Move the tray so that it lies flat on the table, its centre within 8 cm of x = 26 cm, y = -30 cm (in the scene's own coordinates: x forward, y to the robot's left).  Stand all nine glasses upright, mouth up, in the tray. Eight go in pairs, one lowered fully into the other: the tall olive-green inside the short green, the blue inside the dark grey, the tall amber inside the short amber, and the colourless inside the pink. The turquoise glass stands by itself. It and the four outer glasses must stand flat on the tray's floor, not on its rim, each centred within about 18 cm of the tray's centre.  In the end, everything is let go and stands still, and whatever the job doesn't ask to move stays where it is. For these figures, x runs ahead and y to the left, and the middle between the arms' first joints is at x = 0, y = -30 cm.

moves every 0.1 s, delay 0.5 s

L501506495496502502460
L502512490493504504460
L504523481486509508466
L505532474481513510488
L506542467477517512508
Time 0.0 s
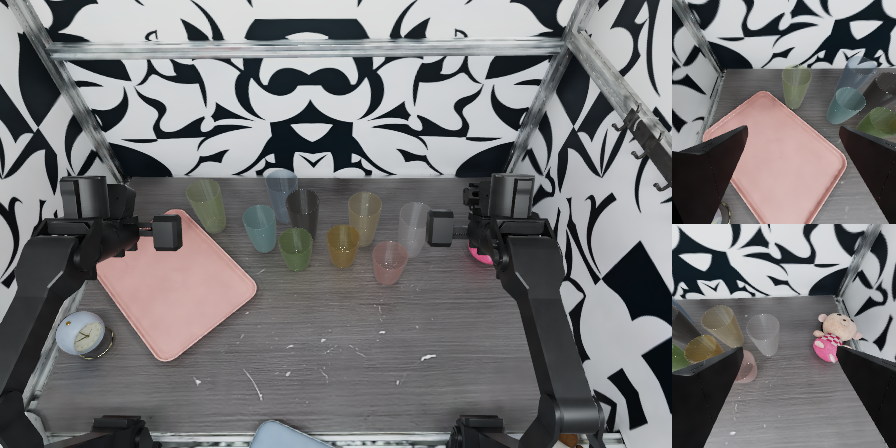C552 R564651372501564577600500498086 L411654371500566575600501499086

L506548464476518512500
L507552464476519511500
L507552465477520509500
L506554466478520507500
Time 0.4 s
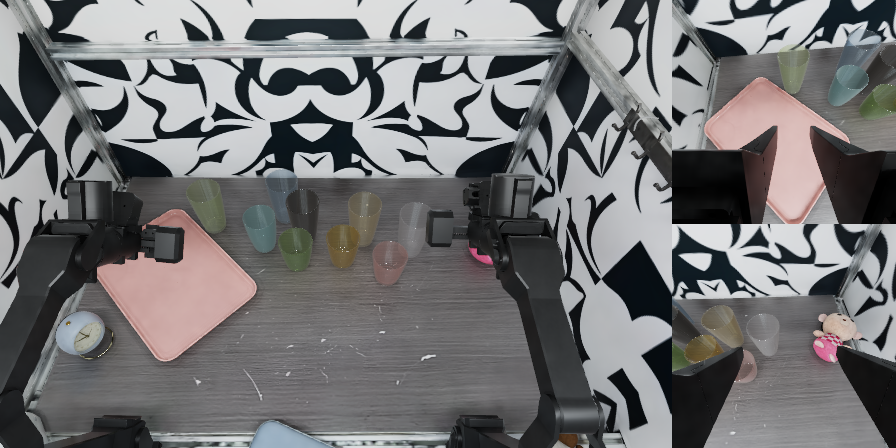C552 R564651372501564577600500498086 L412661365501576565599508490036

L506555466479520506500
L506552469481517505500
L506548472483516504500
L503535481488511503500
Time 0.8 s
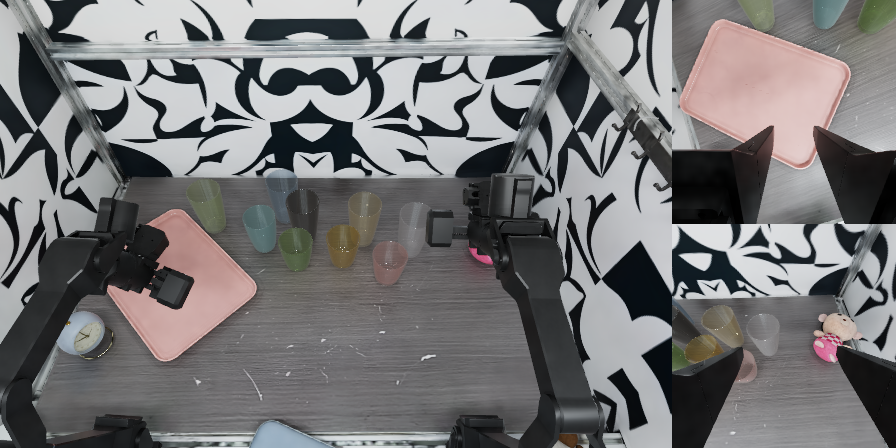C552 R564651372501564577600500498086 L415679351502593537591513461037

L502524487492507502500
L501511495497503501500
L501504498
hold
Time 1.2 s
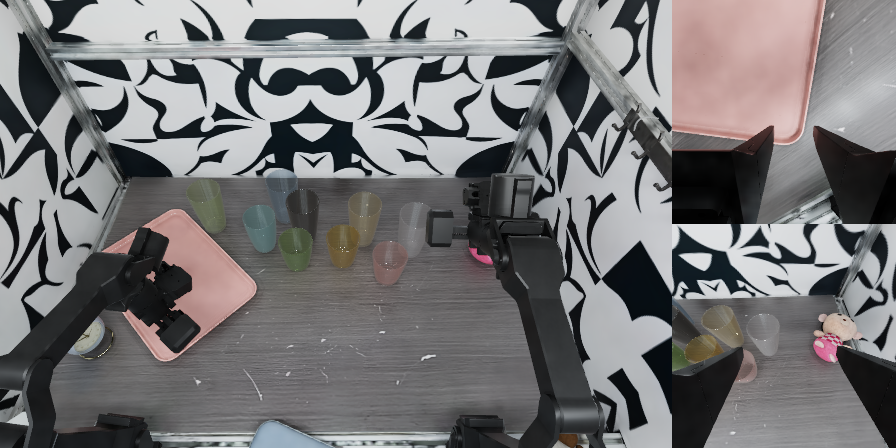C552 R564651372501564577600500498086 L418700338501600509577505436037

hold
L500508501
L501516501
L502522500
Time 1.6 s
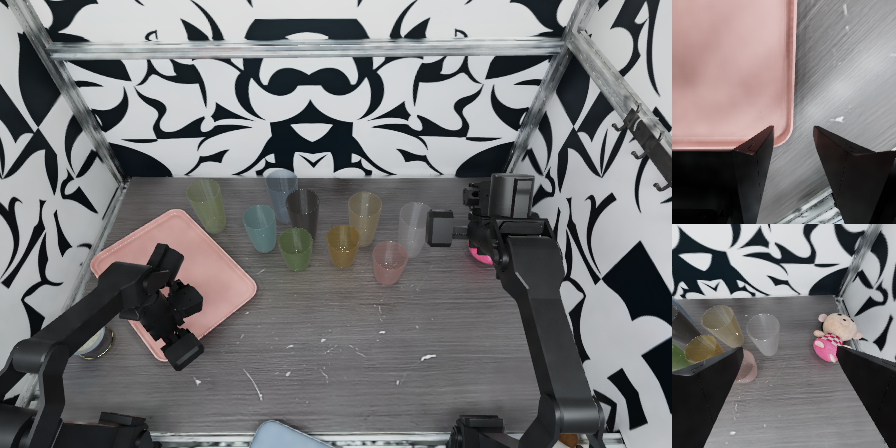C552 R564651372501564577600500498086 L418708333499600499571500429037

L502524500
L501521500500501500480
L500518500500501500480
L500510500500501500474
L500503500500500500494
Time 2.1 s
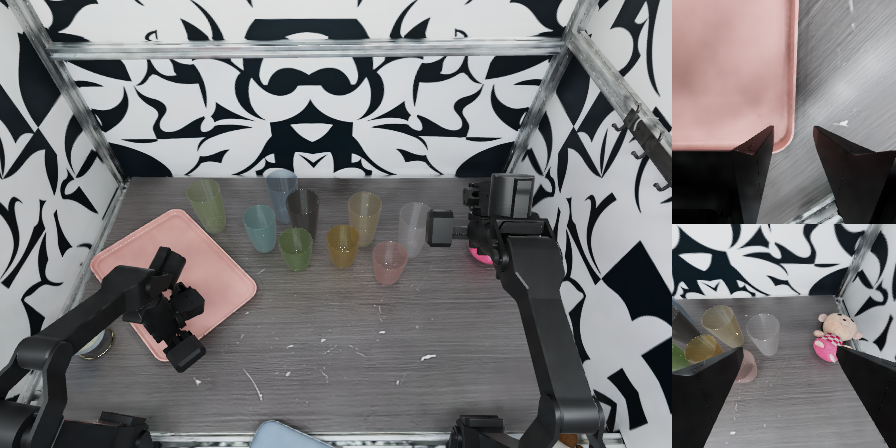C552 R564651372501564577600500498086 L419712333499600499570500429037

hold
hold
hold
hold
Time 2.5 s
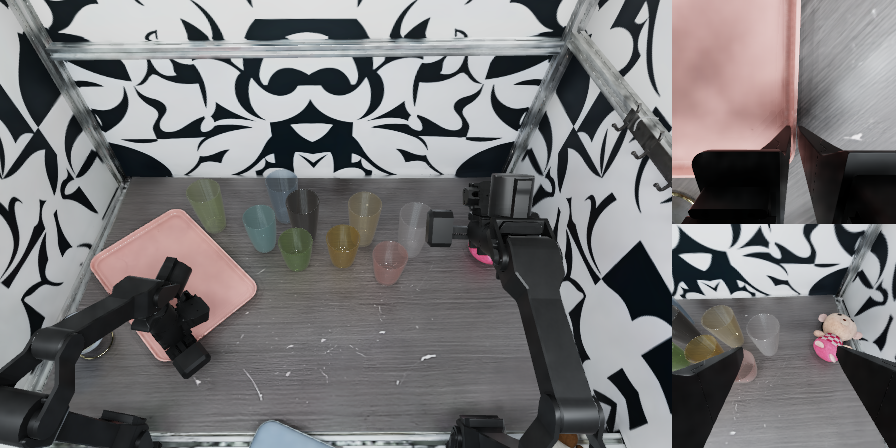C552 R564651372501564577600500498086 L419719333499600500570500429006

L502494499
L503490499
L509491497500498499498
L516495495
L524498491500496500498
L530499489500495500498
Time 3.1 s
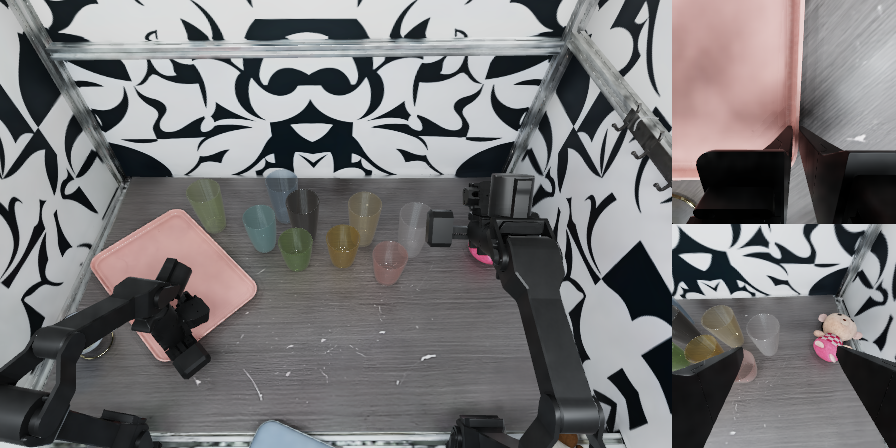C552 R564651372501564577600500498086 L419720333499600500570501429004

L533500488500494499498
L534500487500494499498
L534500486500494500498
L535499487500494499498
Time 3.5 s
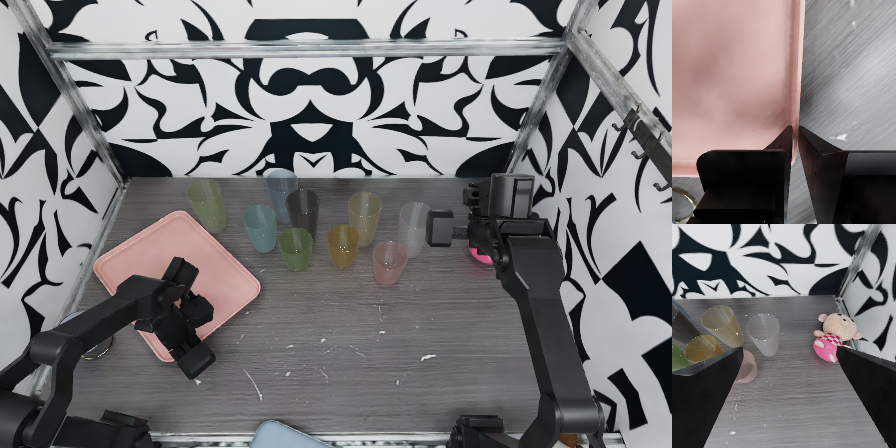C552 R564651372501564577600500498086 L423717331499600499571500430004

L536500488499493499498
L536500488499493500498
L538500488500494500498
L539499488500493499498
